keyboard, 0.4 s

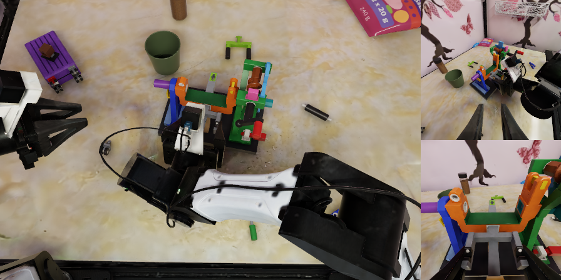R -25 629 313, 22 27 94, 98 -1 -22, 72. L -217 479 254, 85 29 44, 46 0 -89, 25. Camera 712, -1 91 41, 100 1 0

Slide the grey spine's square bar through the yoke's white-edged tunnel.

R> d3 w7 e1 x40 L> x1
